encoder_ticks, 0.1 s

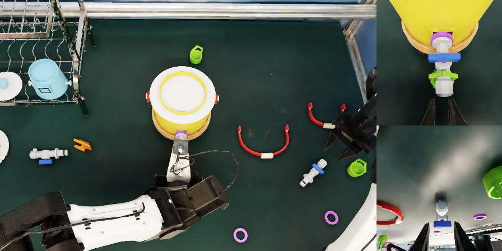R joints -23 123 93 -82 -10 24, 303 -405 60, -26 30 -92, -76 -65 0, 33. L joints -66 109 60 -12 -41 -51, 266 -22 54, 75 -5 -66, -7 -100 0, 17. Camera -4 4 866, 43 -6 -90, -3 -100 5
1789,3451,3111,1116,1935,2316,33,1293,3293,2729,1909,1576,1466,17

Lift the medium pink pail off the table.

1789,3451,3111,1116,1935,2316,34,1301,3209,2686,1838,1569,1452,16
